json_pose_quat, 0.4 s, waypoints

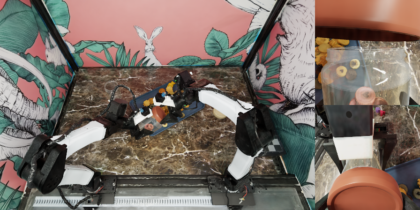R 269 3 178, -19 77 -61, 98 20 -5, 83. L 246 62 119, 21 -80 -57, -96 -27 3, 82. Camera -139 8 871, 55 1 -83, 0 -100 -2
{"right": {"position": [0.269, 0.003, 0.178], "rotation": [0.354, -0.576, -0.689, -0.262], "gripper": 0.083}, "left": {"position": [0.246, 0.062, 0.119], "rotation": [0.292, 0.711, -0.527, 0.364], "gripper": 0.082}}

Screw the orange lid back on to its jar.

{"right": {"position": [0.264, 0.009, 0.158], "rotation": [0.357, -0.582, -0.689, -0.244], "gripper": 0.042}, "left": {"position": [0.249, 0.058, 0.127], "rotation": [0.296, 0.701, -0.529, 0.377], "gripper": 0.041}}
